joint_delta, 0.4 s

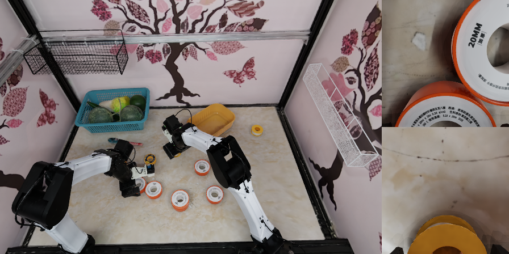R joints 35 137 109 -40 0 0, 444 15 22, 30 22 -93, 58 -81 0, 74. L joints -17 97 52 -37 13 57, 271 179 23, 5 -24 -97, -97 -24 1, 84. Camera -131 -61 875, 64 0 -76, -2 -100 -2

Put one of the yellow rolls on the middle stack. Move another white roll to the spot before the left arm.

R500500496503501501492 L500502500502500499494
